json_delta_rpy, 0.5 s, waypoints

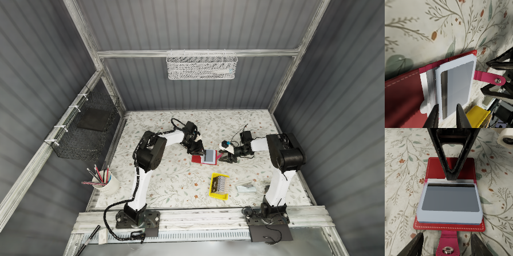R 330 -133 33, 11 83 -55, 99 -14 -2, 52. L 349 -26 34, -12 -66 -75, -10 -74 67, 21. Camera -148 42 876, 64 -1 -77, -2 -100 -1

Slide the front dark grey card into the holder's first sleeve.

{"right": {"position": {"x": 0.1, "y": -0.2, "z": -0.2}, "rotation": {"roll": 0.0, "pitch": -0.1, "yaw": 0.0}}, "left": {"position": {"x": -3.1, "y": -7.0, "z": 1.7}, "rotation": {"roll": -2.6, "pitch": 1.0, "yaw": -1.4}, "grip": 0.07}}
